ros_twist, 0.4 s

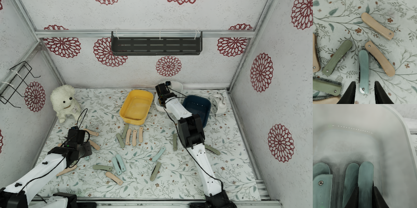R 627 -160 33, 65 -32 -69, -19 -95 26, 23. L 266 308 69, 51 17 -84, 31 -95 -1, 28. Camera -130 -62 893, 64 0 -77, 0 -100 0

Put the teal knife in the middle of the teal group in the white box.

right_twist: {linear: {x: 0.001, y: -0.001, z: 0.001}, angular: {x: 0.00, y: 0.00, z: 0.00}}
right_gripper: {position: 0.000}
left_twist: {linear: {x: 0.000, y: 0.000, z: 0.000}, angular: {x: 0.00, y: 0.00, z: 0.00}}
left_gripper: {position: 0.027}
